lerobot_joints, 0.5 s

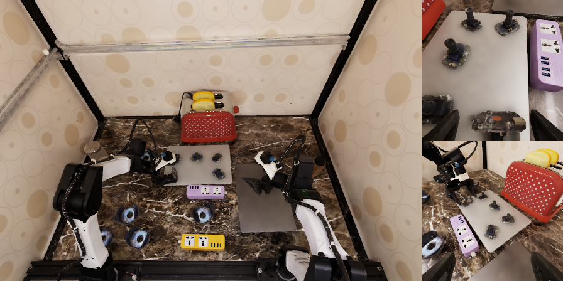R joints -9 61 32 -7 -56 -30, 294 -213 190, 59 74 -31, 78 -62 0, 86. L joints -13 116 69 -19 50 61, 388 101 47, 10 -79 -60, -99 -13 0, 83. Camera -110 -72 903, 61 0 -79, -4 -100 -3
{"right_j1.pos": -9.0, "right_j2.pos": 60.7, "right_j3.pos": 32.3, "right_j4.pos": -6.7, "right_j5.pos": -56.5, "right_j6.pos": -30.4, "right_grip.pos": 93, "left_j1.pos": -13.0, "left_j2.pos": 116.3, "left_j3.pos": 68.6, "left_j4.pos": -18.6, "left_j5.pos": 49.6, "left_j6.pos": 60.5, "left_grip.pos": 89}

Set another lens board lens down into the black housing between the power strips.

{"right_j1.pos": -9.0, "right_j2.pos": 60.7, "right_j3.pos": 32.3, "right_j4.pos": -6.7, "right_j5.pos": -56.5, "right_j6.pos": -30.4, "right_grip.pos": 94, "left_j1.pos": -13.6, "left_j2.pos": 116.7, "left_j3.pos": 67.3, "left_j4.pos": -17.0, "left_j5.pos": 47.8, "left_j6.pos": 59.4, "left_grip.pos": 88}
